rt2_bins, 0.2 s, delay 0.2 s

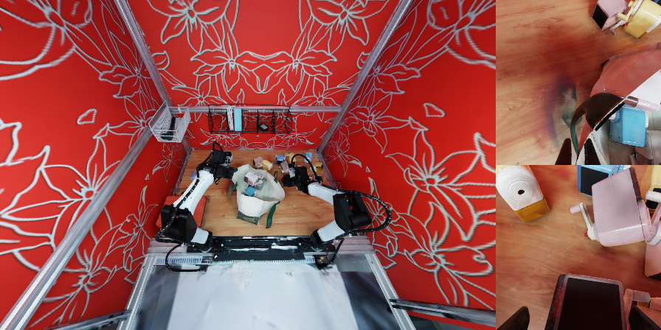R 394 -208 76, 68 17 -71, 24 -97 0, 81. L 354 180 198, 51 -29 -81, -32 -94 13, 10. Camera -149 80 879, 64 -1 -77, -1 -100 1

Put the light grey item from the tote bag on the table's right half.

0 125 127 137 128 128 128 26 128 128 128 128 128 128 255
